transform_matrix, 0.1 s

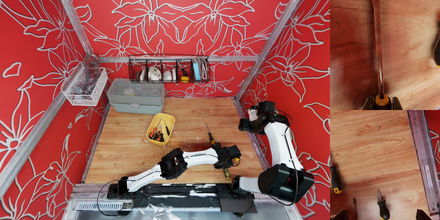R 292 -394 215, 41 -11 -91, -24 -97 1, 70. L 147 -287 20, 6 -43 -90, -1 -90 43, 20. Camera -124 78 890, 64 1 -77, 0 -100 -1
right matrix: 0.881 -0.245 0.405 0.292 -0.220 -0.970 -0.108 -0.394 0.419 0.006 -0.908 0.215; gripper: 0.070
left matrix: 0.998 -0.009 0.056 0.147 0.016 -0.903 -0.429 -0.287 0.054 0.429 -0.902 0.020; gripper: 0.020

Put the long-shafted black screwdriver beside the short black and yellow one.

right matrix: 0.881 -0.245 0.405 0.292 -0.220 -0.970 -0.108 -0.394 0.419 0.006 -0.908 0.214
left matrix: 0.996 -0.003 0.087 0.152 0.039 -0.876 -0.482 -0.301 0.078 0.483 -0.872 0.019; gripper: 0.000
